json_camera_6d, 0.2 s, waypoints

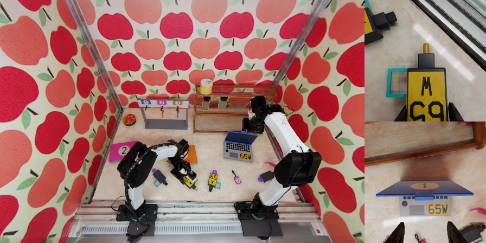R 374 49 848, 5 38 92, 98 15 -12, 52. L 20 325 843, 37 85 37, -70 51 -50, 44. Camera 889, 0 -64 -77
{"right": {"position": [0.374, 0.049, 0.848], "rotation": [0.180, -0.912, 0.369, 0.982, 0.146, -0.118], "gripper": 0.052}, "left": {"position": [0.020, 0.325, 0.843], "rotation": [0.611, 0.074, -0.788, -0.700, 0.515, -0.495], "gripper": 0.044}}

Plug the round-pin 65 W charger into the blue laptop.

{"right": {"position": [0.374, 0.049, 0.848], "rotation": [0.179, -0.912, 0.368, 0.982, 0.146, -0.117], "gripper": 0.051}, "left": {"position": [0.019, 0.326, 0.840], "rotation": [0.582, 0.067, -0.810, -0.706, 0.536, -0.463], "gripper": 0.000}}
